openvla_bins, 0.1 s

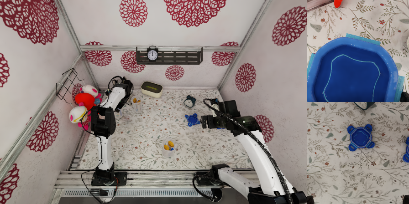R 318 105 718, -6 9 99, 100 -7 6, 92. L -261 27 938, -47 41 78, 39 -70 60, 93. Camera 879, 0 -64 -77

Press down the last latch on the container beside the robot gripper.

128 128 128 128 128 128 255 128 129 128 128 128 128 255
